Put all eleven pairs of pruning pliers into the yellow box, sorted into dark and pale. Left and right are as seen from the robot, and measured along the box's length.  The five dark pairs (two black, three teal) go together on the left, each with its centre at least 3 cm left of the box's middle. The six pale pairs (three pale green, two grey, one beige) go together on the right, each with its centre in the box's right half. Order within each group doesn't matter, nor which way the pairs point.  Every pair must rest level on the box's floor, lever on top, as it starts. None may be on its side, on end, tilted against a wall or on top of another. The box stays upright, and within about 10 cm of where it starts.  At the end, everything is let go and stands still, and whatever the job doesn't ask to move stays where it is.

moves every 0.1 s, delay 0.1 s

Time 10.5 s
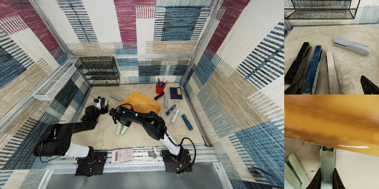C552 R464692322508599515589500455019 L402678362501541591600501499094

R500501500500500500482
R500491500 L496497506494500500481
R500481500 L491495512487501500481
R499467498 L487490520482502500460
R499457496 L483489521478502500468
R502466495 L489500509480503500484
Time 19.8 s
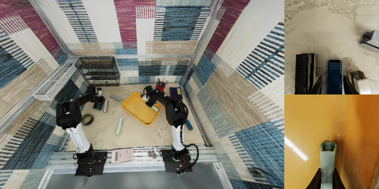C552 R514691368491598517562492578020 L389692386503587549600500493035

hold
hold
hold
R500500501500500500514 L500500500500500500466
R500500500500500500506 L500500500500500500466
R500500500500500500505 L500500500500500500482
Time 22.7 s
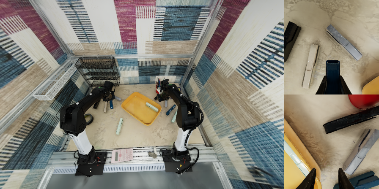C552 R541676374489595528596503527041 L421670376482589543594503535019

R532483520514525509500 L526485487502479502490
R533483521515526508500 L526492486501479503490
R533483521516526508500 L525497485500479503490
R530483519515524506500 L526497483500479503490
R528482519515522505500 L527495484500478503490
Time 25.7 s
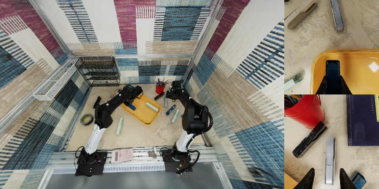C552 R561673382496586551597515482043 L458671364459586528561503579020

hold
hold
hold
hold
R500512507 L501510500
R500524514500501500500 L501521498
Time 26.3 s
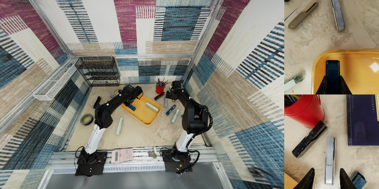C552 R561673382496586551597515482043 L458672363458586527561505579020

R499531520 L501527499
R499529522 L504519503504499496490
R499514519504501499500 L508503507507499494490
R498506517506501499500 L508500508507499494490
R498503515507501499500 L507499507506499495490
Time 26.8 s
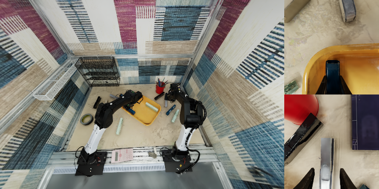C552 R561686385496589546597514481043 L456685361455586523561511579020

R498504512506501500500 L505499505505500496490
R498508507504501500500 L505499505505500496490
R497511503 L504499504505500496490
R497513501 L505497505505500496490
R497513500 L505494505504500496490
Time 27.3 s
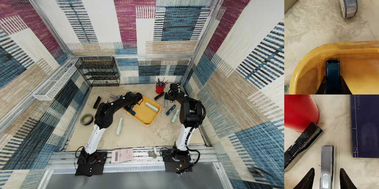C552 R561687389497586551597515481043 L456690362455586525561509579020

R497513500 L505495505504500497490
R497512500 L504497504504500497490
R497512500 L504500503503500497490
R497511499 L504500503503500497490
R497509499 L504500503503500498490
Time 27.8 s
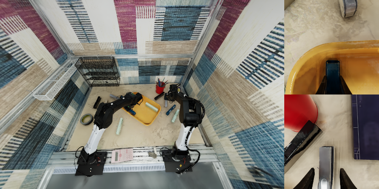C552 R561690389497586551597515481043 L457691362457586526561507579020

R497507499 L504500503502500498490
R497506499 L504500503502500498490
R497506499 L504499503502500498490
R497506498 L504500503502500498490
R497505499 L504500503
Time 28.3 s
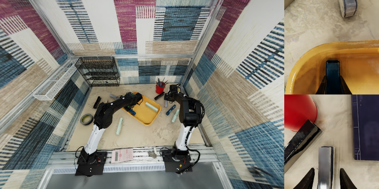C552 R561691389497586551597515481043 L457691362457586526561506579020

R497503500 L503500503
R498501501 L502499502
L502499501
hold
hold
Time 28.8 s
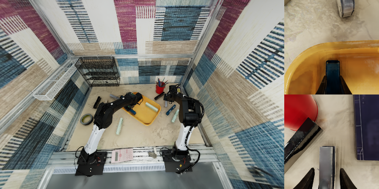C552 R561692389497586552597515481043 L457691363458586528561504579020

hold
R500500499499500500460 L501499500500500500514
R500500499499500500460 L500499500500500500507
R500500499499500500478 L500499499500500500505
R500500499499500500480
R500500499499500500480 L499499498
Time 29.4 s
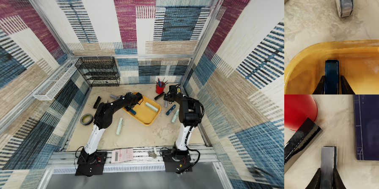C552 R561692389497586552597515481021 L458691363458586528561503579026

R500500499499500500480 L499499499
L499499499
R502490499 L499489499
R503481498 L499479499
R504468495 L499461500
R505457492 L500446501
R501448493504495499490 L498447499500501500500
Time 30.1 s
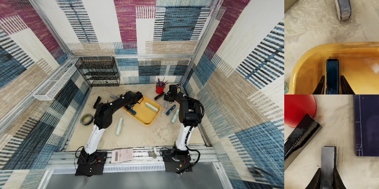C552 R561691387497588547597514480021 L458685363458586528561503579026

R496441496506491499490 L494455496499503501500
R487441497507485500490 L484468494497508502500
R480446494506482500490 L478472496497512502500
R471454487505478501490 L469474501499517501500
R462457483504476501490 L462477508501520499500
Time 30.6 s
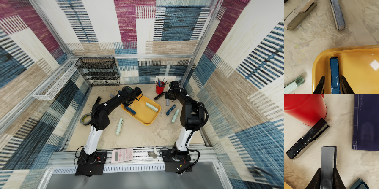C552 R559678384494588547599512490021 L455671362460586530566504575026

R464462486505478502490 L468484512502518498500
R462464485506478502490 L470489517503520497505
R461466485506478502490 L473494518503522497505
R465468486506480502490 L477498515502520497500
R461471483506479503490 L473496518503520496505
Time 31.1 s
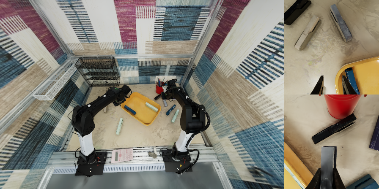C552 R545672378483589543598512515021 L438667362465587536579507561030

R459474482506478503490 L472495519504521496505
R463476483505480503490 L476497517503520496500
R461480480505479503490 L474497518504520496510
R460484477504478503490 L473499519505521496510
R464485479504480503490 L476500516504520497505
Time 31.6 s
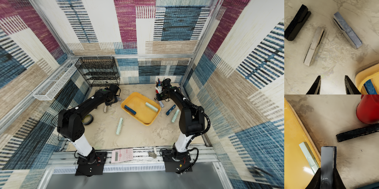C552 R532669373473588538592512537021 L424668364474588540589506546042

R461486478504479503490 L474500518505520497500
R463487479504479504490 L477500520506521496500
R467487481504481504490 L480500518506519496500
R471489482504482504490 L482500517506517497500
R475490485504483504490 L488498518506516497500
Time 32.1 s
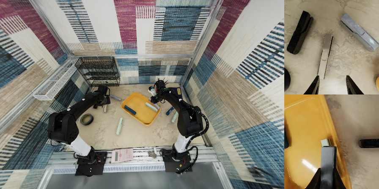C552 R518670367465588531581512557021 L410672365483589541595504531044

R478492486503484504490 L490497516506515497500
R480492488503486504490 L491496515506513497500
R482493489502488504490 L493497514506511498500
R487493491502491504490 L497496513506509498500
R488495492501491504490 L499495512506508498500
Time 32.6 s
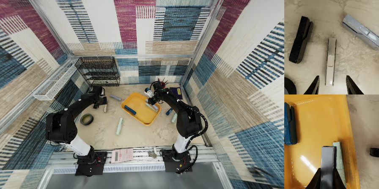C552 R512670363460588527572511569021 L404674367489590543598503520044

R489498492501491504490 L498495512506507498500
R488500492501490504490 L497496511506506498500
R487502491500489504490 L496496511506505498500
R488502492500490504490 L497496511506505498500
R490502494500492504490 L498494512506504498500
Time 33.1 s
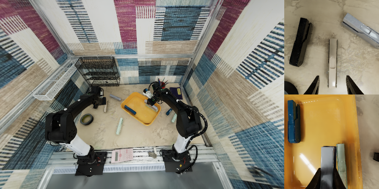C552 R510670362458587525566511574021 L403675367490589544599503516044

R492500495500494504490 L499493512506504498500
R493498495500495504490 L500493511506503498500
R493498495500496504490 L501493511506503498500
R494498495500496504490 L501493511506503498500
R495498496500497503490 L500493511505503498500
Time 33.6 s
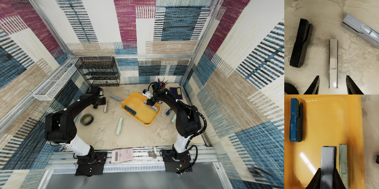C552 R509671361456587523563512576021 L402675367491589544599502514044

R496497499501498502490 L500494509505502498500
R497496500 L500495506503501499500
R498496501 L501496504
R500497501 L501498502
R500497501 L501498501
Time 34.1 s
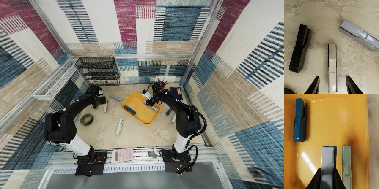C552 R507671360454586521561513578021 L402674370494588548599500513044

R501497501 L500498501
R501497501
R501497501
R501497501
R501498501
R501498501
R501498501
R501498501
R501498501
R501498501
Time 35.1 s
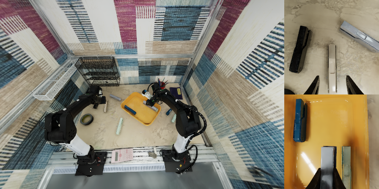C552 R507671361454586521561513578020 L402674370494587548599500512044

R501498500
R501498500
hold
hold
hold
hold
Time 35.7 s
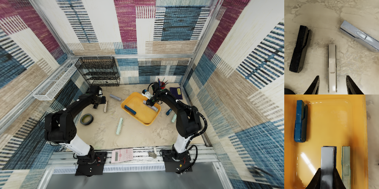C552 R507671361454586522561513578020 L402674370494587548599500512044

hold
R500514501 L499511507
R499527501 L498522514
R499535501 L497531520501500500500
R498535502499499500490 L496537521
R497526505 L496529516
R497527506 L496525510
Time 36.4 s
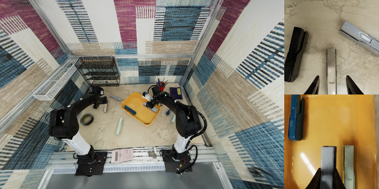C552 R507677360454586523561513578020 L402681374494587548599500512044

R499529504 L496523506
R499528502 L497523503
R501527503 L497528499
R501524504 L497528497497499500500
R502523504 L497527496497499500500
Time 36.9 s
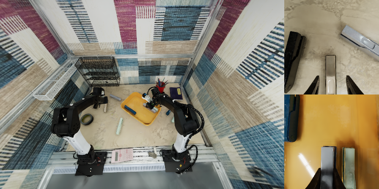C552 R507683361453585523561512579020 L402683377494586551599500513044

R501523502 L497525496497499500500
R502524501497500499490 L497525496497500500500
R502524501497500499490 L497525496497500500500
R503524500497500499490 L497526495497499500500
R503522500496500499490 L497524495496499500500
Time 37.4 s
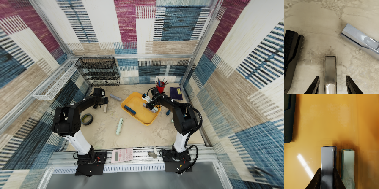C552 R507686362453585524560511579020 L402686378494585552599500513044

R502519500496500499490 L497522495496499500500
R502517500497499499490 L497520495497500500500
R501515499497499499490 L497518495497500500500
R501515499497499500490 L497518495497499500500
R502515499496500500490 L497518494496499500500
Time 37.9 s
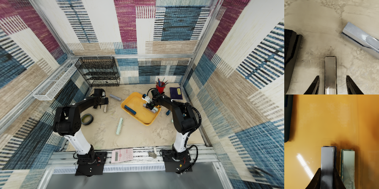C552 R507688363453585524560511579020 L402688378494585552599500513044

R501513499497500500490 L497516494497499500500
R500507498 L498511496
R498501498 L499504498
R498500498
R499500498 L500498502
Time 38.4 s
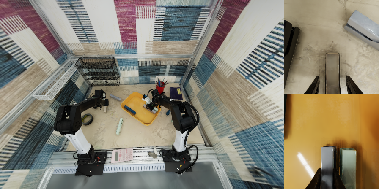C552 R508691363454586522561512578020 L401692376493587549599500513044

hold
R499500498
R499500498
hold
hold
hold
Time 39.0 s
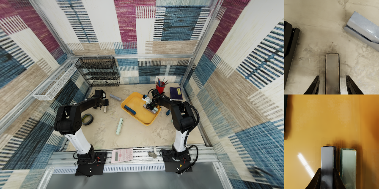C552 R508691363453586522561513578020 L401692376493587549599500513044

hold
hold
R501500500499500499514 L500499500500500500460
R501500500499500499506 L500500500500500500460
L500499500500500500479
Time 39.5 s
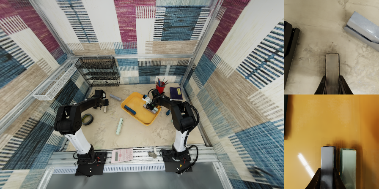C552 R508691363453585522561513578025 L401692376493587549599500513021

L500500500500500500482
L500500500500500500482
L500499500500500500482
hold
R500489503 L500490500
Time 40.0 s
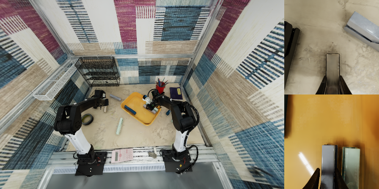C552 R508691362453586521561514578026 L401692376493587549599500513019

R500478504 L500480500
R501460505 L501468496
R502446504 L501456492
R503447502502502499500 L505453491502507499490
R505453498502504499500 L509454493503514499490
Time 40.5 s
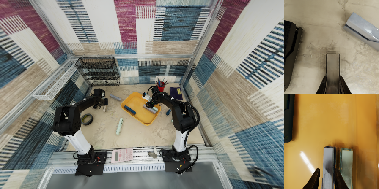C552 R508683364454586520560515578026 L401687374494588547599500513019

R512466494500511497500 L515460493503521499490
R519476493498518495500 L520467490502526500490
R526481493498524494500 L527470487501529500490
R532482493499528494500 L531469487502530499490
R537486491498529494500 L535469486503531499490
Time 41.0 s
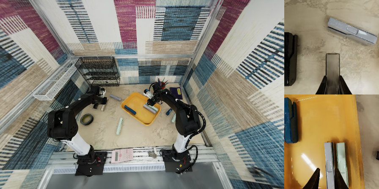C552 R512673362460588525571513569026 L406677371506589546599499490019

R541490491497530493500 L539471485503531498490
R544493492496531493500 L543473483503532498490
R546495490496531494500 L545475483503532498490
R547495488496530494505 L545476481503532498490
R547495487497530494505 L545476480504532498490
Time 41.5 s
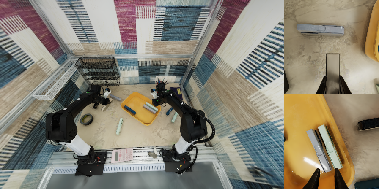C552 R525671359475592530590511542027 L418672366523589540590496457020

R548495488497529494506 L546477479504532497490
R548496487496529495500 L547477478504531497490
R549497486496529495505 L547478478503531497490
R549498485496529495500 L548479477503531497490
R549499484495529496509 L548482476502531497490
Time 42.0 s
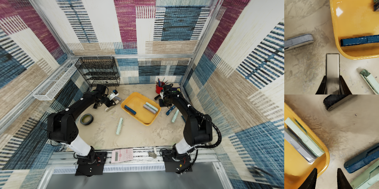C552 R542671355490595529599508509035 L434669359537588529569495428020

R549499484495528496508 L548487475501531497490
R550500483495528496500 L548491474500531497490
R549501482495528496500 L547495474499530497490
R548502481495528497500 L547498473498530497490
R548502482495528497500 L547498473498530497490
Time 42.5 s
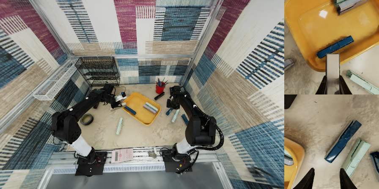C552 R560672350501597522597505475043 L451665352546588516539496408020

R534501485496520497500 L533497479498522497490
R532502486496520497500 L532497479498521498490
R533505486495521497500 L533498477497522498490
R527504489496517498500 L540499476497525498490
R520504492497512497500 L546500471497528497490
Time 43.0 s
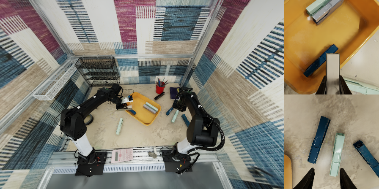C552 R573673346505598517587504450044 L465666347548588502512495401020

R510502496498506497500 L533499475497521497490
R505500497499504497500 L531499475497521498490
R505500497499503497500 L533499475497523498490
R505500498499503497500 L527499480497519498490
R505500498499502497500 L532502474496521498490
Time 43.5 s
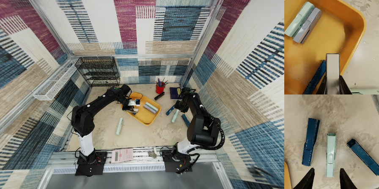C552 R576674345506599515583503444044 L479667341547588489486496401020

R504500498499502497500 L533503470495523499490
R503500498 L527500476495519498490
L527502475495519499490
L522502474494517499490
L522501477495517499490
